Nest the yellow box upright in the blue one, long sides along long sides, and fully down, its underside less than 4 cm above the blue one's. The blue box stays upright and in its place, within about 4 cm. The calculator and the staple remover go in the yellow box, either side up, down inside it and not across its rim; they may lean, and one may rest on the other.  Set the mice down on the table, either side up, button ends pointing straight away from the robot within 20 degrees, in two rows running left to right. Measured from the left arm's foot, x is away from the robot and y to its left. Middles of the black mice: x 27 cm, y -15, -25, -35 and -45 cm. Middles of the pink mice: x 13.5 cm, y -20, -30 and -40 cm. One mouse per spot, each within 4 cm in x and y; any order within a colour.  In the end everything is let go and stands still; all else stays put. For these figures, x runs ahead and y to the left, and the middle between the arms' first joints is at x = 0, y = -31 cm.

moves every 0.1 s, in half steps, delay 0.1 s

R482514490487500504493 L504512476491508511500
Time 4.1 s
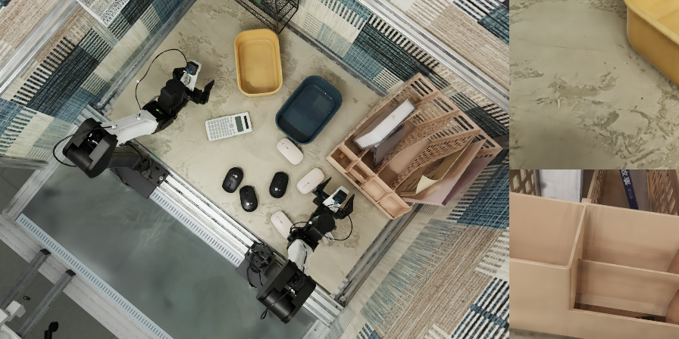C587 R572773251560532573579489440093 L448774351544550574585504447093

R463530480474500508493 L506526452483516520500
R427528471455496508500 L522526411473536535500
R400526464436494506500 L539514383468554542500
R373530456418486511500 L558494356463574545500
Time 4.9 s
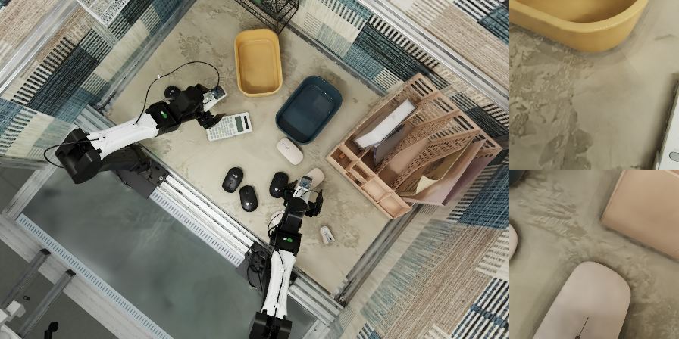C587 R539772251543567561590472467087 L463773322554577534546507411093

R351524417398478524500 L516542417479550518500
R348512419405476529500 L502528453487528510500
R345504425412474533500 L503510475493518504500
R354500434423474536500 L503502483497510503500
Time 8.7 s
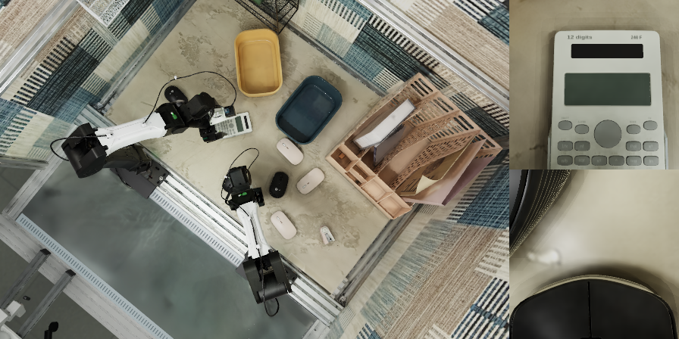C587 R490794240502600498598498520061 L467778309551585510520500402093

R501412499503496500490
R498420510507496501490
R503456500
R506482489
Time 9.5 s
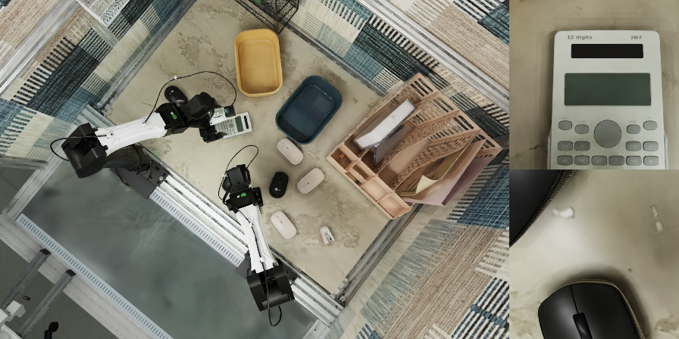C587 R490782240502600498598499520046 L467778309551585510520500402093

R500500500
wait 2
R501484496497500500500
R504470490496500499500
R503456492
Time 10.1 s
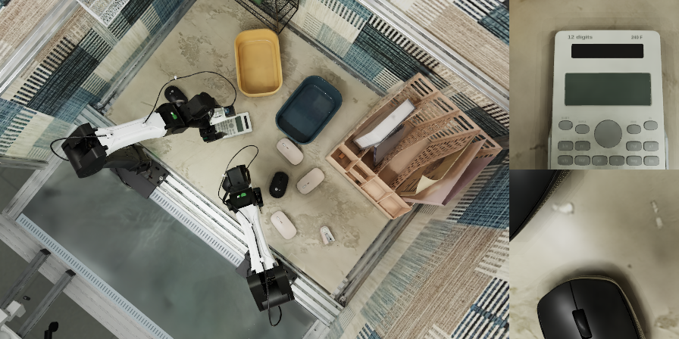C587 R490781240502600497598498520046 L467778309551585510520500402093

R501448496500496500500
R507466470501478501540
R513486448501460501540
R513496439500452500524
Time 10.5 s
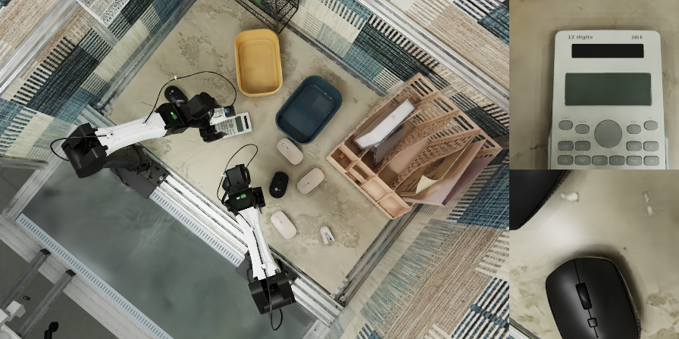C587 R490775239502600499597499524075 L467778309551585510520500402093

R513500445500452500500
R506502469499466499500
R504506482499480499500
R503510489497488497500
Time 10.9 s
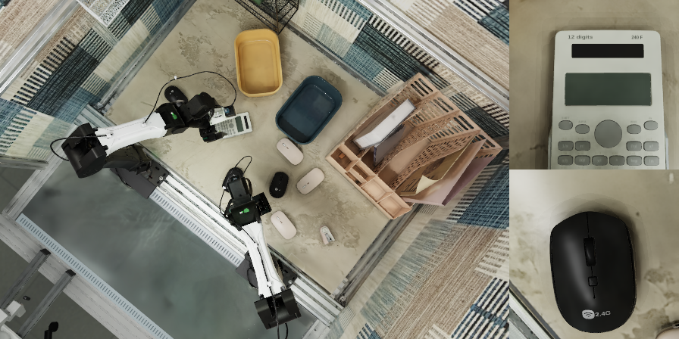C587 R491773233501600501591499542088 L467778309551585510520500402093

R504510490497494497500
R504510490
R504510490
R504508493
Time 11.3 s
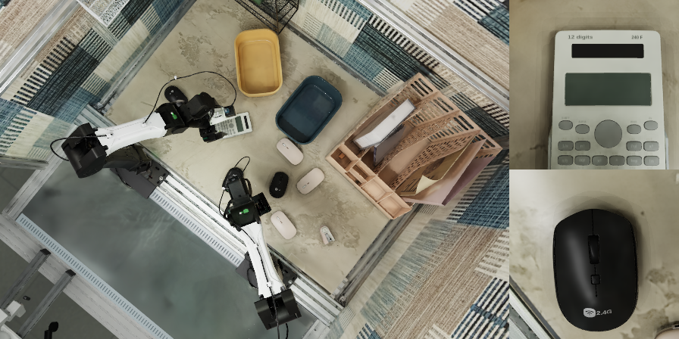C587 R491774232501600500589499545088 L467778309551585510520500402093

R503504497
hold
hold
hold
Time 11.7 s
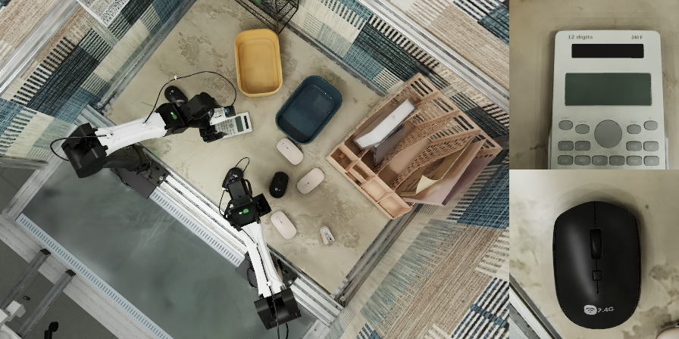C587 R491774231501600499589499546088 L467778309551585510520500402093

R497530514506500503500
R494560528510500504500
R497584525508500503500
R498590524506500503500
R498574518503500503500
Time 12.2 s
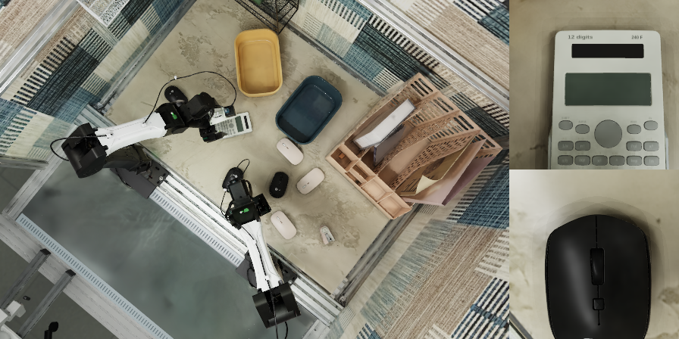C587 R491781231501600500589499547088 L467778309551585510520500402093

R500554517
R498538518504500501500
R500534514
R501532510
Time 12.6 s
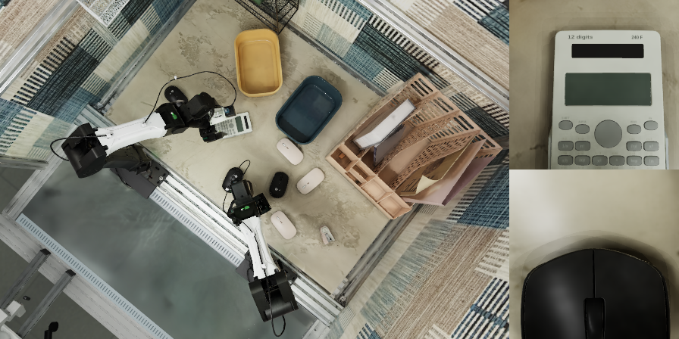C587 R491792231501600500588499548088 L467778309551585510520500402093

R503528506
R501522504499502501481
R501518504497502500481
R504514501497504500466
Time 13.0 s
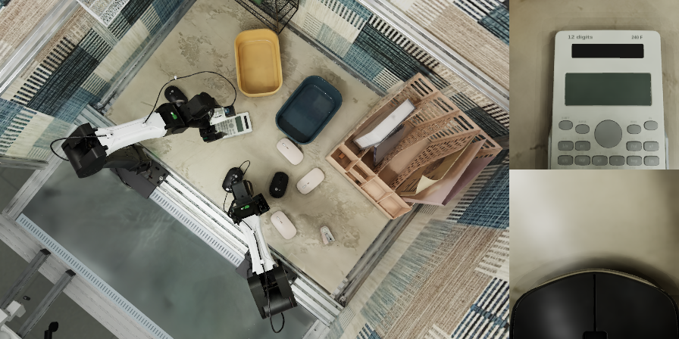C587 R491795231501600500588499548075 L467778309551585510520500402093

R504512499496504499476
R506498494494504497485
R509486489492502497485
R507454490493504499485
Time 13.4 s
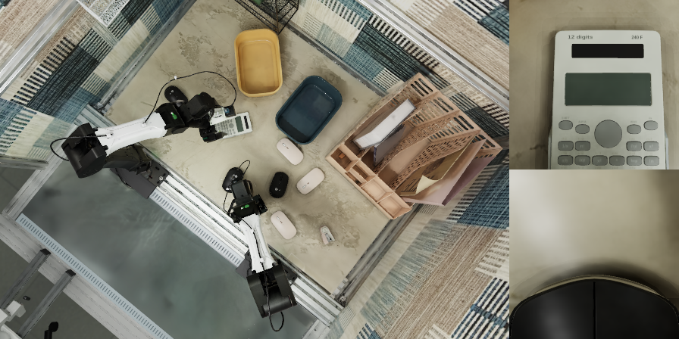C587 R491795231501600500588499548061 L467778309551585510520500402093

R506420492496504499490
R499410507501502501490
R496416513506502503490
R500452503
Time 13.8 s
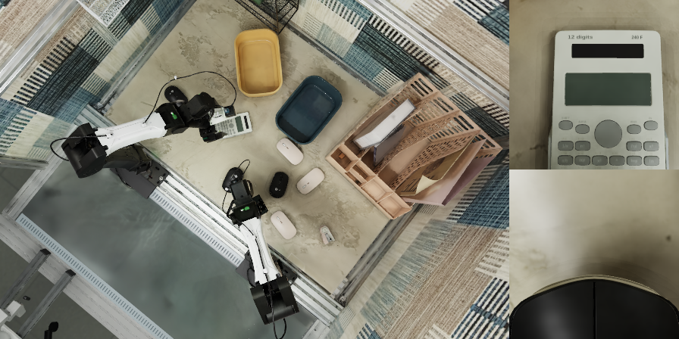C587 R491786232501600501588499548061 L467778309551585510520500402093

R504478493
R504488496
R501488501
R500488506
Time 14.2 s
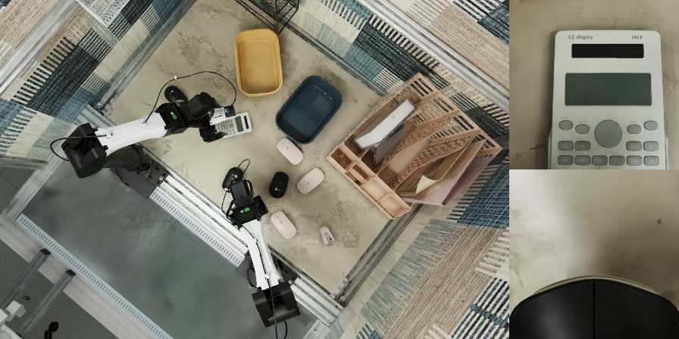C587 R492783231501600499588499548061 L467778309551585510520500402093

R499490507
R500490508
R499492507
R499496504
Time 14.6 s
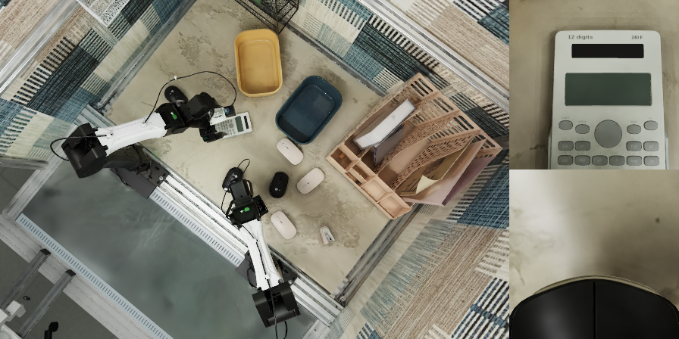C587 R492782231501600499588499548061 L467778309551585510520500402093

hold
hold
hold
R504504513499512499490 L518518504503498497500
R508508528496524499490 L537538509506496494500
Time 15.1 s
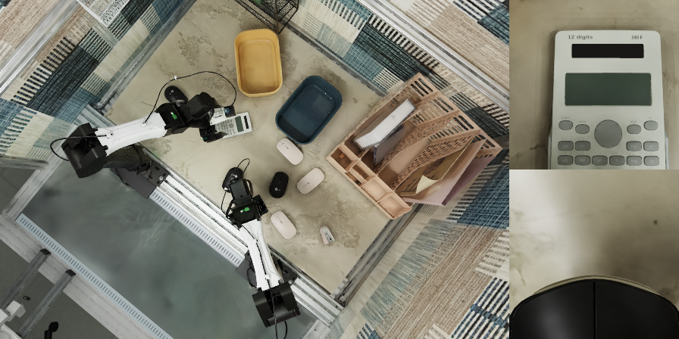C587 R491781231501600500588499547061 L467779309551585510520500402093

R516510562496554499490 L545558506504496496500
R523514589494578497490 L544566502
R529512615494604497490 L537550506501496496500
R530510628496620496490 L531534509503496494500
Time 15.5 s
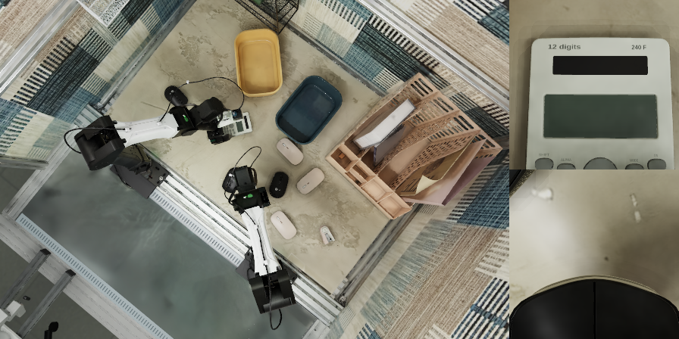C587 R494781242502600498597499522061 L472789309550586510520500402093

R528510629497624497490 L525520512503496494500
R527512622499622499490 L523516509
R519528596499600501490 L520514506
R513546576501580501490 L517512506
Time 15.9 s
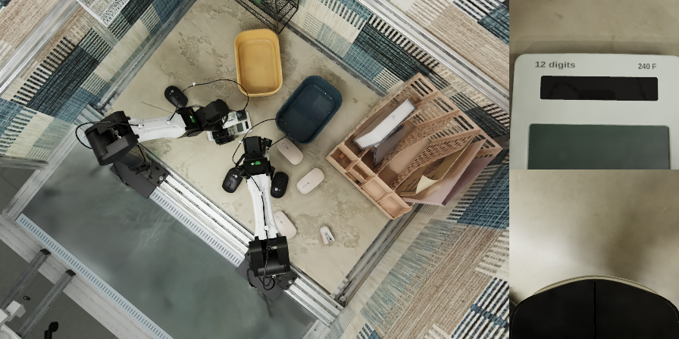C587 R498781263501600499596498471061 L475793309550586510521500402093

R507572533497550503490 L514508506
R503588509496530501490 L513504504
R503580494494514500490 L510502504501500499494
R503570486493508499490 L506500503500500500494
